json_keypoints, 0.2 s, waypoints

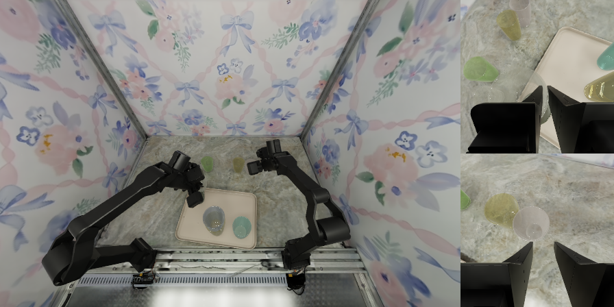R 408 -207 127, 52 21 -83, 32 -95 -4, 28. L 259 85 181, 28 -48 -83, -92 -39 -8, 5. Camera -49 -45 795, 63 0 -78, 0 -100 0
{"right": {"points": [344.8, -232.9, 225.9, 399.9, -184.4, 127.9, 415.2, -229.8, 125.8]}, "left": {"points": [225.9, 142.3, 280.7, 247.9, 79.8, 179.9, 270.6, 89.4, 181.9]}}

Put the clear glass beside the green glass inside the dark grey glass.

{"right": {"points": [355.2, -235.5, 224.4, 412.2, -188.1, 127.1, 426.3, -233.9, 124.8]}, "left": {"points": [210.5, 165.0, 272.9, 231.4, 102.1, 172.4, 250.2, 109.0, 174.0]}}
